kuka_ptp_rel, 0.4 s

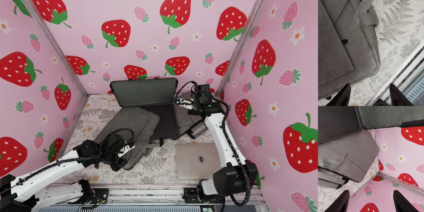R joints 8 84 87 -47 4 -76, 411 -270 282, 73 2 -69, 68 -17 72, 69. L joints -52 66 57 -63 -1 -1, 147 117 146, 20 -25 -95, -79 -61 0, 60. Camera -92 -88 879, 63 1 -78, 0 -100 -2

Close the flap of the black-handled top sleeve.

R: PTP_REL {A1 4.75, A2 0.21, A3 -1.05, A4 5.71, A5 -0.78, A6 -6.75}
R: GRIP(69.9)
L: PTP_REL {A1 0.09, A2 0.05, A3 -0.11, A4 0.02, A5 0.12, A6 0.15}
L: GRIP(60.4)
